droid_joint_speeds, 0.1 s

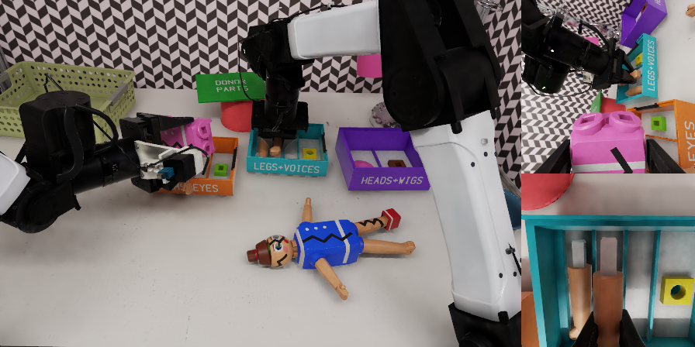R joints 28 128 106 -54 8 31, 444 -93 45, 26 -2 -97, -7 -100 0, 18. L joints -29 88 23 55 21 75, 319 61 138, 63 -76 -16, -35 -9 -93, 60. Camera -157 -24 480, 76 -5 -65, -4 -100 3

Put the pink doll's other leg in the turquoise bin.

[0.00, 0.02, -0.04, 0.02, -0.01, -0.04, 1.00, 0.00, 0.00, 0.00, 0.00, 0.00, 0.00, 0.79]
